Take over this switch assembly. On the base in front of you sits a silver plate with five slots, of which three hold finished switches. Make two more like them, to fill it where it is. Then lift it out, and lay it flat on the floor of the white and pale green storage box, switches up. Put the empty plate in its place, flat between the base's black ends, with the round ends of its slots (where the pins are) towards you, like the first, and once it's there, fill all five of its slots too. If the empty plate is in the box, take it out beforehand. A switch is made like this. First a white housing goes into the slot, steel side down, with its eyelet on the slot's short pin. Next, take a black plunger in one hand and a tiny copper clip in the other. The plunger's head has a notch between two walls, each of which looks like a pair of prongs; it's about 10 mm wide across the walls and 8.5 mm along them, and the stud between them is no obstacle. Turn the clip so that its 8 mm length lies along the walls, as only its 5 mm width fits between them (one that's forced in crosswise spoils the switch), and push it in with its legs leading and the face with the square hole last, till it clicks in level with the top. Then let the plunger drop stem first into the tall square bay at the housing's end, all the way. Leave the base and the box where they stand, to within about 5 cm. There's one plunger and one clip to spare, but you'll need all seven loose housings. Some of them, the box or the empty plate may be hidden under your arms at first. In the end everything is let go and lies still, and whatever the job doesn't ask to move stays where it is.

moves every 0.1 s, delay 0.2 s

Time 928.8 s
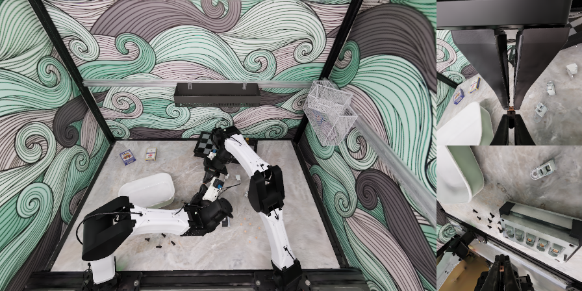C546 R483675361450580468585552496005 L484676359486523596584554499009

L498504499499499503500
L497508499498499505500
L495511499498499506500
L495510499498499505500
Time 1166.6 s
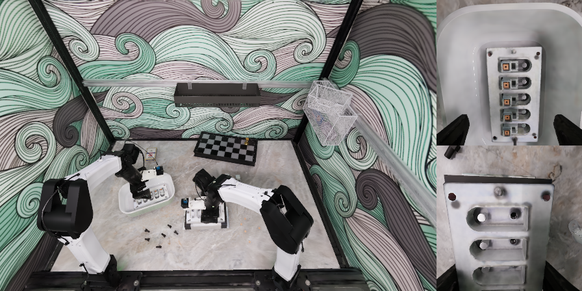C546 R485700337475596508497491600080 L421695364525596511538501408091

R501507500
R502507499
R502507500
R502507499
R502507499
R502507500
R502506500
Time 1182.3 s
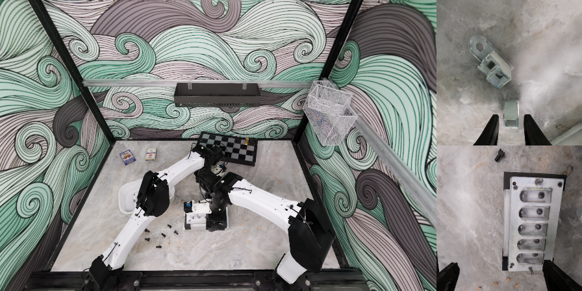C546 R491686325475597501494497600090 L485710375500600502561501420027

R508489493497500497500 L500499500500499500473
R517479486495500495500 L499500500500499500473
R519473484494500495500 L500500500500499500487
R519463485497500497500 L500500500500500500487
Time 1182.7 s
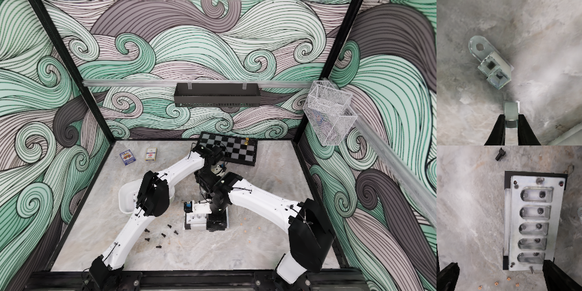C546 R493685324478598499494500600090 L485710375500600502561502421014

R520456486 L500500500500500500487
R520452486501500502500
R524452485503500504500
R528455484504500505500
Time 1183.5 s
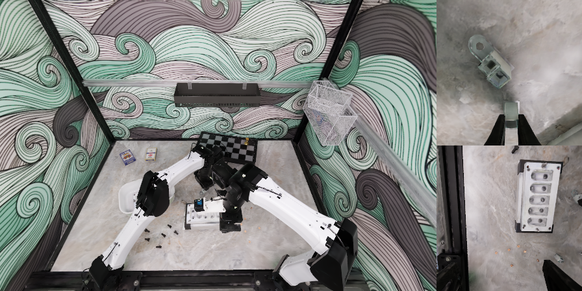C546 R504664316476597501494497600090 L485710374500600502561501421014

R513497491 L502472490497486497490
R504497497 L505465486497480495490
R502498499 L508459482497477493490
R501498499 L512457478497475491490
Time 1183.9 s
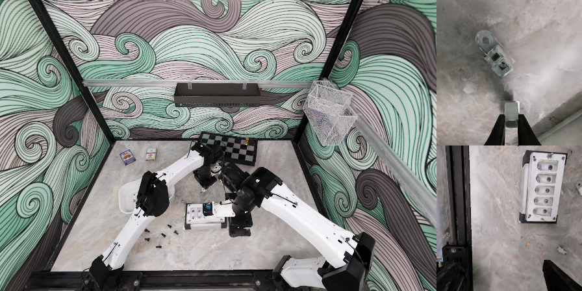C546 R509664313476597501494497600090 L485704373501600501569500427014

R501498500 L515459475497474491490
R501498499 L516467470495474491490
R500497499 L516474468493474492490
R500498499 L518482465492474492490
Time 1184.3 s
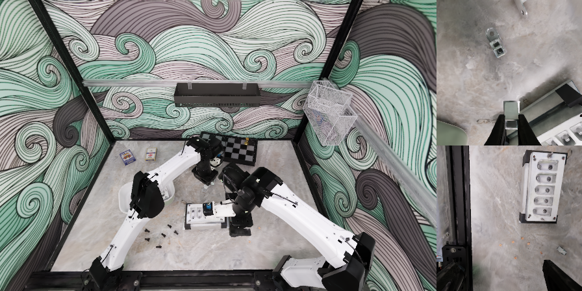C546 R510664313476597501494497600090 L489689369510599504584494446014

L520484466492474491490
L516490461492474493490
L513493460491474495490
L510497471493480497490
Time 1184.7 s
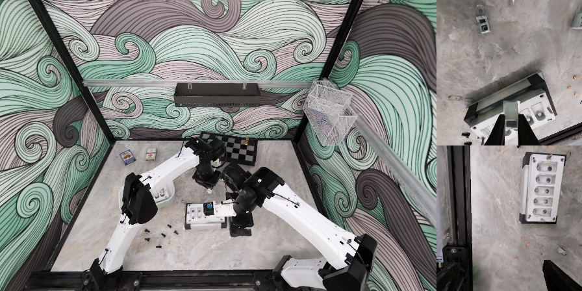C546 R509663313475597501494497600090 L493683355515599500595486471014

L512503477494481496490
L512509480494482496490
L511512479494483497490
L513507485496488496490
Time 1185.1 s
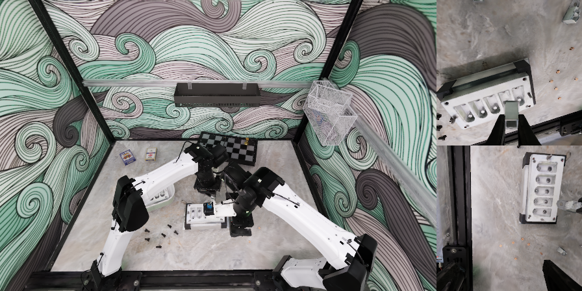C546 R510663313475597501494497600090 L495683347517599498598483489014

L512508490497490495490
L509510494497491496490
L507511496497492497490
L507511496497493497490
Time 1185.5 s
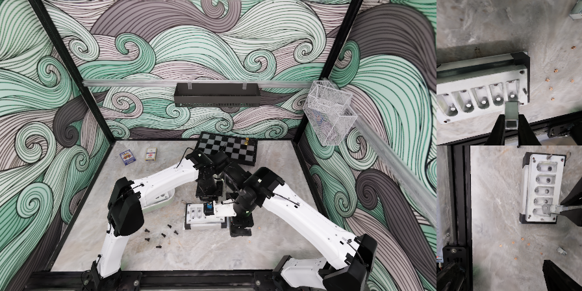C546 R510663313475597501494497600090 L496686344519598497598481500014

L507510495497494497490
L506510494497495497490
L507509495497495497490
L506507496498496497490
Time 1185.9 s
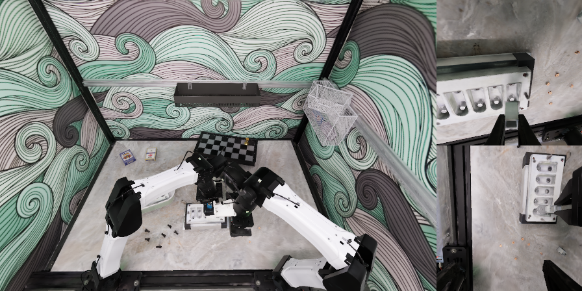C546 R510663313475597501494497600090 L497688343521598497598480506014

L506504497498498498490
L505502497
L505501497
L504501497
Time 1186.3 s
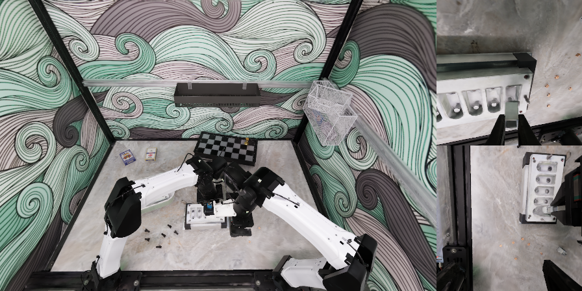C546 R510663313475597501494497600090 L497690343522598496597479510014

L504501497
L504501498
L502501499
hold
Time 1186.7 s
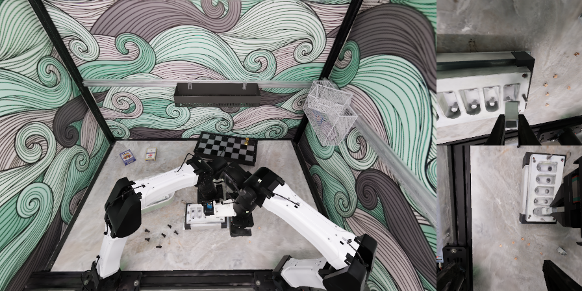C546 R510663313475597501494497600090 L498690342523597496597478510014

hold
hold
hold
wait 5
L500502500
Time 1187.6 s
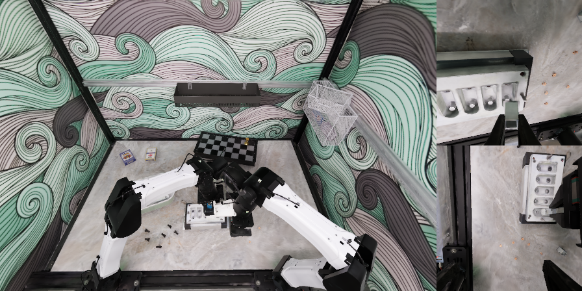C546 R510663313475597501494497600090 L499689342523597496597477510014

L500503500
L499502500
L500505501
L500507503
L501510504
L501512506
L501514506
L500513506
L500513505
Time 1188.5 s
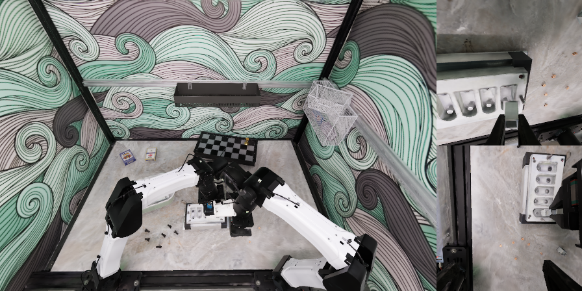C546 R510663313475597501494497600090 L499691343523597496597477510014

L500513504
L498512503
L497512502
L496511501
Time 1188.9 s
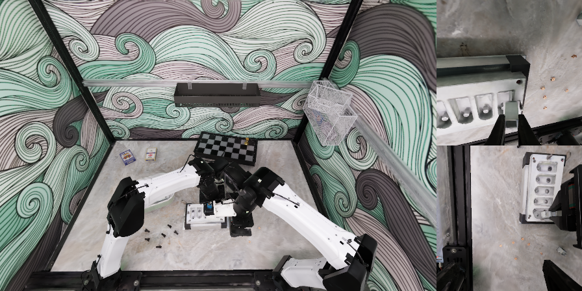C546 R510663313475597501494497600090 L500692344525597497597476510014

L495511501
L495511501
L495511500
L495510500
L496507500
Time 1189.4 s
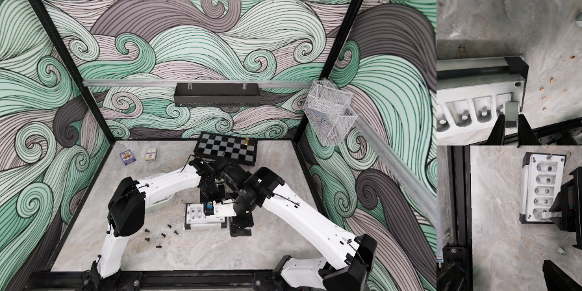C546 R510663313475597501494497600090 L500693344524597496597476509014

L498502500
hold
hold
hold
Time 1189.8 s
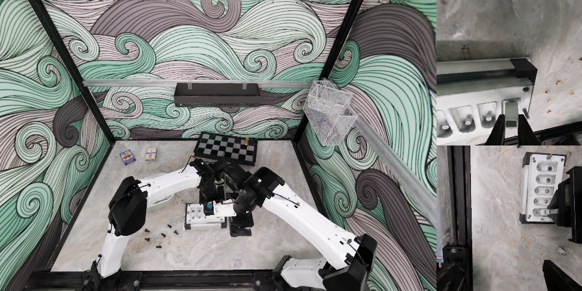C546 R510663313475597501494497600090 L499695344523597495597478509014

L498499502
L496499504
L495499504
L496499502
L498499501
L499500501
L499502501
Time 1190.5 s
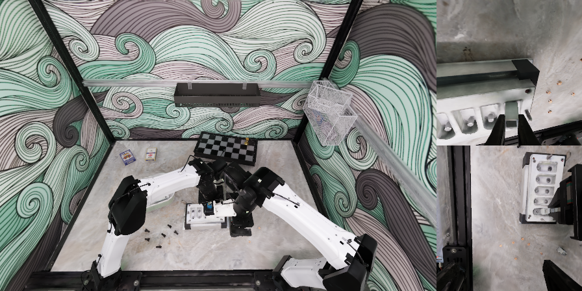C546 R510663313475597501494497600090 L499695344524597494597477509014

L500503500
L500504500
L500503500
hold
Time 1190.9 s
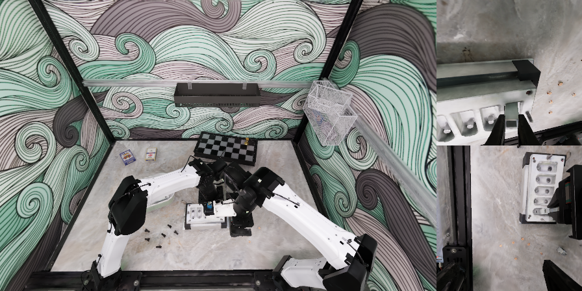C546 R510663313475597501494497600090 L499696344524597494597477509014

hold
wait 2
R499494489 L501501500503499504490
R499490480 L501502500504500507490
R500487475 L500502502505500510490
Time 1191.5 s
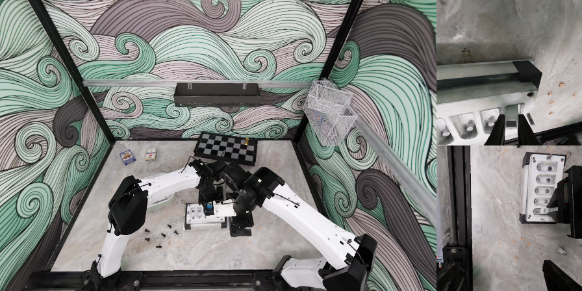C546 R509663312474597501494497600090 L499697344523597495597477509014

R500490481 L500501502504499508490
R501497485 L500500502503499508490
R500502488 L499499502503499507490
R499504487 L500499502503499507490
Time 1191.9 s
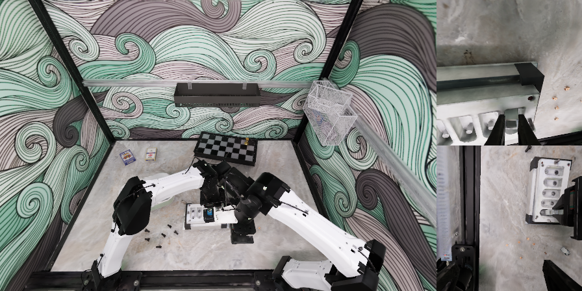C546 R510661306474597501493497600090 L499698344517599497598484508014

R500506489 L500499502504499507490
R499505491 L500499502503499506490
R498505493 L500499502503499506490
R497504493 L500500502503499505490
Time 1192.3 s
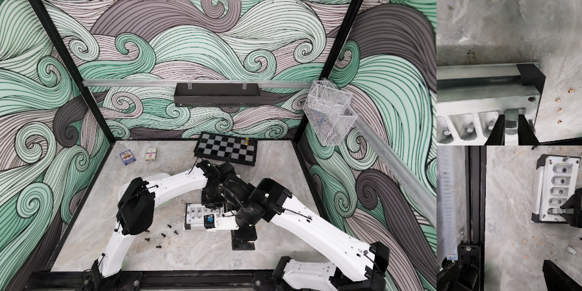C546 R511662302475597500494498600090 L499698344511599498599489507014

R497503496 L500501502505500509490
R497501498 L501502501506500513490
R497500500 L501502501505500512490
R498500500 L499501502504499508490
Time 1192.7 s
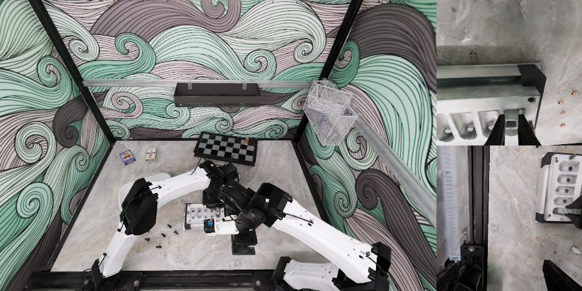C546 R511663300475597500494498600090 L500698344505600500600495506014

R498500500 L498501501503499504490
R498500500 L499501502502499503490
R498500500 L499502502502499503490
L499501502502499502490
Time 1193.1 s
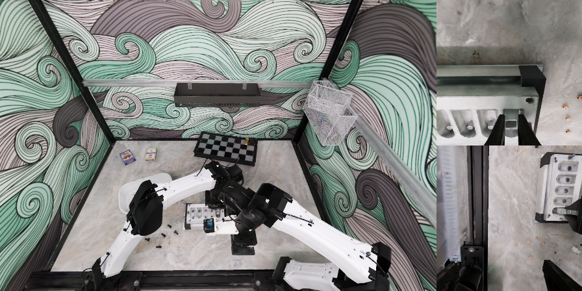C546 R510663300475597501494498600090 L500698344500600502600500506014

L499501502
L499501502
L499501502
L499502502
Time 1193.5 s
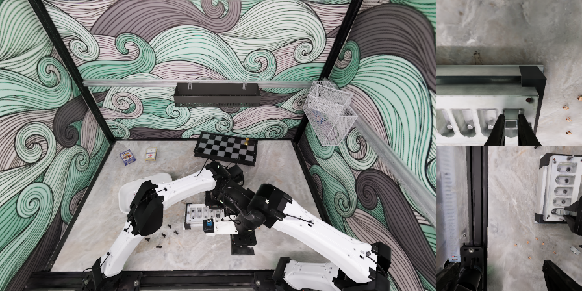C546 R510663300475597501495497600090 L500698344499600503600501506014

L499502502
L499502502
L499502502
L499501501
L500500499
L500500499501500501514
L500500500500500501507
hold
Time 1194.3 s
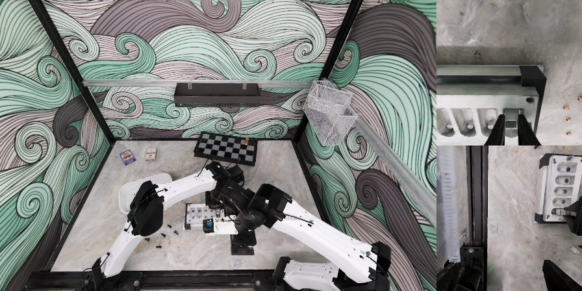C546 R510663300475597501495497600090 L499699344497600504600503506019

L502497497
L501497496
L501497496
L501498496
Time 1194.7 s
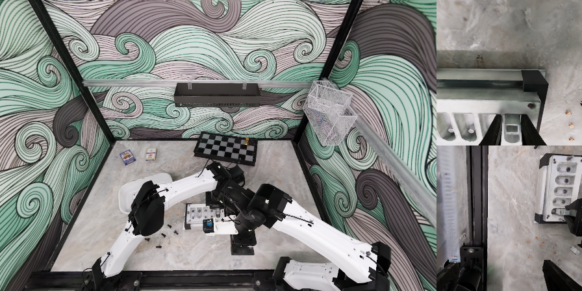C546 R510663300475597501495497600090 L499699345496600505600504507021

L498492494497500500500
L496487493497500501500
L496482493497500501500
L497480493
L503480497499500498500
L508481500500500495500
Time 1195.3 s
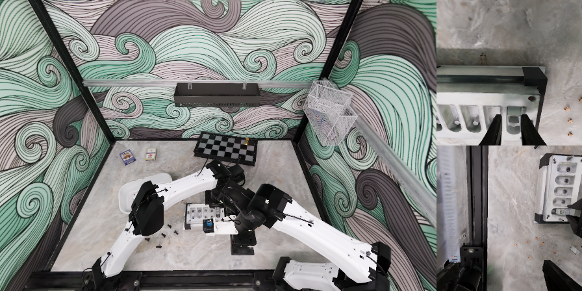C546 R510663300475597501495497600090 L499694345496600505600504507021

L499483496500500495500
L488484491500500496500
L473484484499500497500
L469475481501500494500
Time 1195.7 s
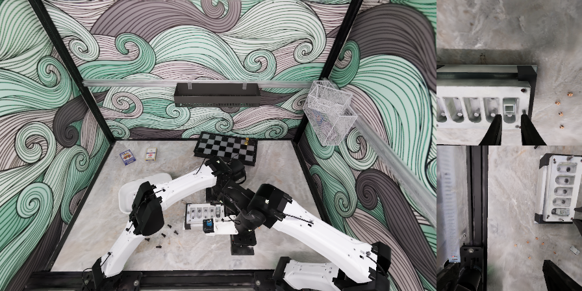C546 R510663300475597501495497600090 L497694343494600504600506507021

L474471484502501491500
L474475487502501490500
L472484487502501492500
L473490486501501494500
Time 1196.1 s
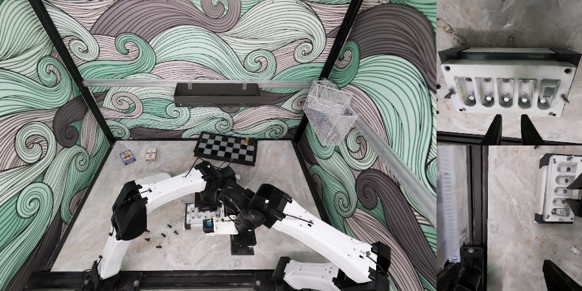C546 R510663300475597501495497600090 L487690338495600504600505507021

R506499514500497499490 L475495486500501495500
R512498528500494497490 L476499486499501495500
R510497525500494498494 L483498490499501495500
R509495527501491499489 L494494494500501495500
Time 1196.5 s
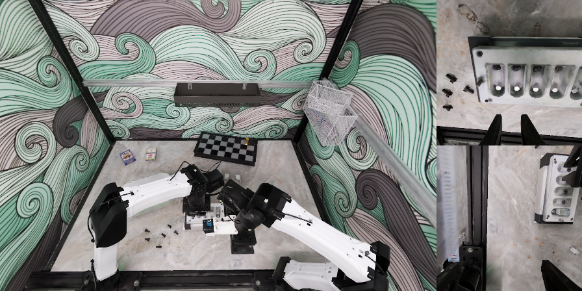C546 R512664306478598501495498600081 L475692332493600502599507508021

R510496528502488500489 L504490498501502493500
R513497537502488499494 L504489498501502493500
R509498528502489500500 L503489497501502494500
R508500527502488500488 L502489497501502495500
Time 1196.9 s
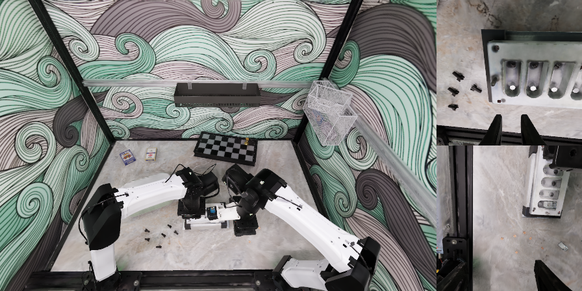C546 R515665315481598501489497599070 L474693331493600502599507508021

R510501530502488500489 L501491497501501495500
R513503539503489499494 L501495498500501497500
R509502529503490500500
R509503529503489499489
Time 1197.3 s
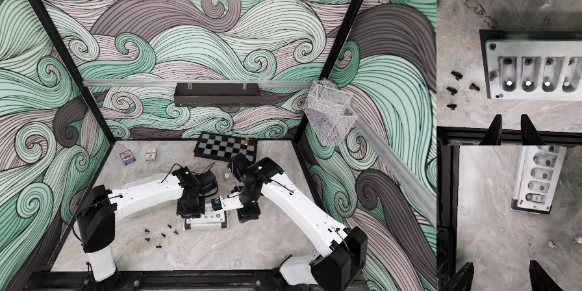C546 R518667325483599500481497598059 L475690331498600503600502507021

R511504533503489499489
R514507540503489498494
R516512541503489497488
R517514540503487496488
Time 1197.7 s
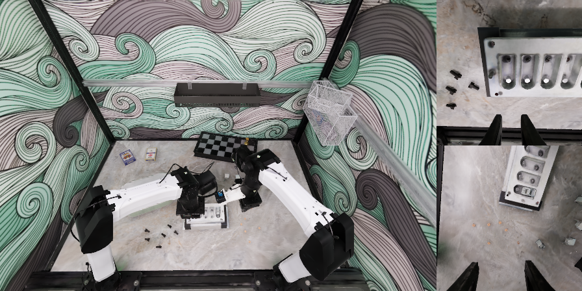C546 R521670334485599499472497596049 L475690330499600503600501506021

R517513539503488496494
R517517539503488496489
R517519538503488496489
R517520534502488497494
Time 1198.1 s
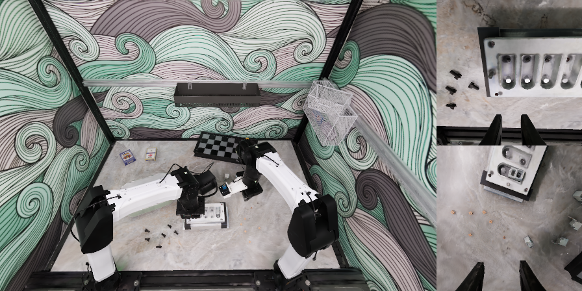C546 R525676346488599498462498593033 L475690330499600503600501506021

R516523534503488496500
R516525533503488496500
R515526532503489496500
R514529529503490496500
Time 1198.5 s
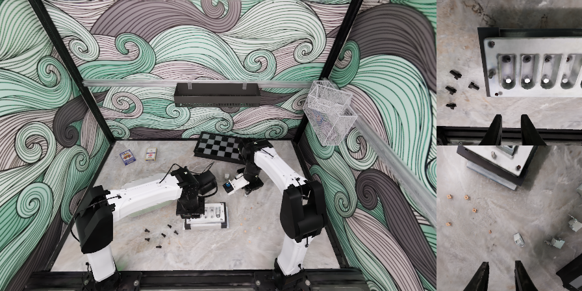C546 R529686356493600497451499587028 L475690330499600503600501506021

R512529525504490496500
R510526520504491497500
R510525515502493497500
R510520510500495497500
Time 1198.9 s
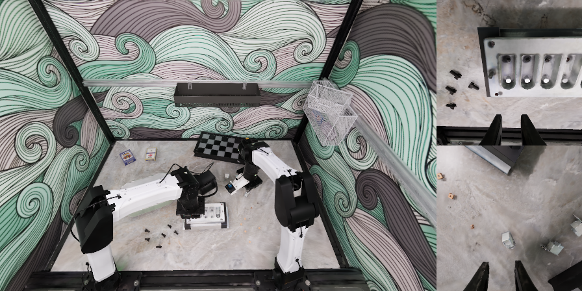C546 R531694363495600500444497583028 L475690330499600503600501506021

R510518506500496497500
R509516502500497497500
R509515500499497497500
R508513501499498498500
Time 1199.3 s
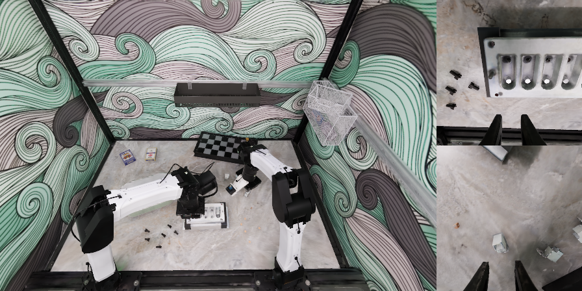C546 R531700366497600501440497580028 L475690331498600503600502506021

R507513501499498498500
R508513500498498498500
R508514499498498497500
R508512498498499498500
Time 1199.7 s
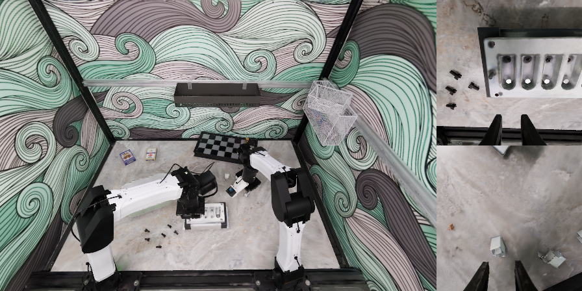C546 R532703367497600502438496578028 L475690331498600503600502506021

R508509497498500498500
R507506498
R507504498
R507504497497500498500
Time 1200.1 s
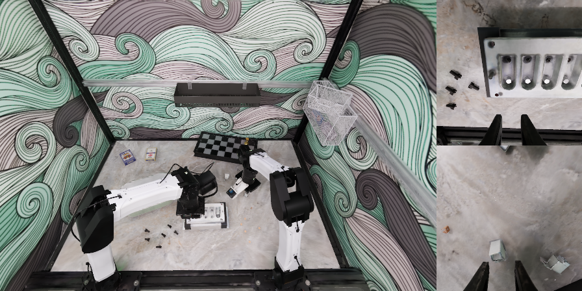C546 R532704367497600503437496578028 L475690331498600503600502506021

R507504497497500498500
R507504497497500498500
R505501497
R503500497
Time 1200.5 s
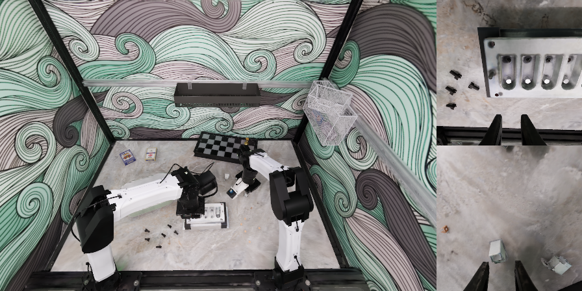C546 R533706367499600501437498578028 L475690331498600503600502506021

R501499498
hold
hold
hold
